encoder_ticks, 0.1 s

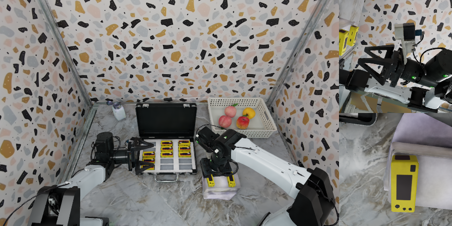R joints 41 89 74 -74 -1 33, 203 -123 143, 1 2 -100, 14 -99 -2, 59. L joints -3 77 31 19 80 -85, 256 124 199, 10 -99 -7, 35 -3 93, 94. Camera -126 47 873, 67 0 -74, 1 -100 0
2515,3055,2895,1202,2032,2427,59,2012,2925,2404,2270,2959,1082,94

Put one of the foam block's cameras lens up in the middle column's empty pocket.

2502,3075,2857,1253,2036,2413,60,2012,2925,2404,2270,2959,1082,94
